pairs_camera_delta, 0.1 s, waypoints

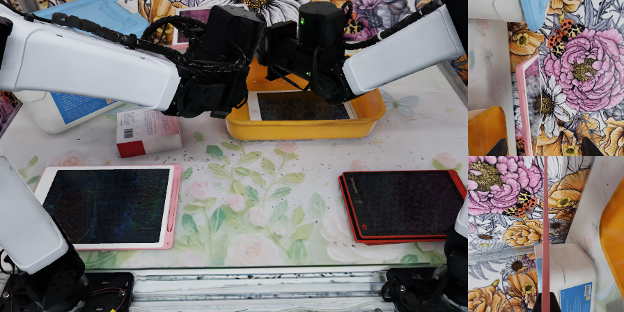R 42 -240 707, -58 -49 65, 4 78 62, 5. L -63 -202 619, -28 -58 77, 2 -80 -60, 60. Camera 547, -1 -67 -75

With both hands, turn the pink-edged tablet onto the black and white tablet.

R: position x=+4 y=+2 z=-4 rotation rx=+0.5 ry=-0.3 rz=+0.1 grip=-5 | L: position x=-42 y=+50 z=-19 rotation rx=-17.4 ry=-5.3 rz=+17.3 grip=+1
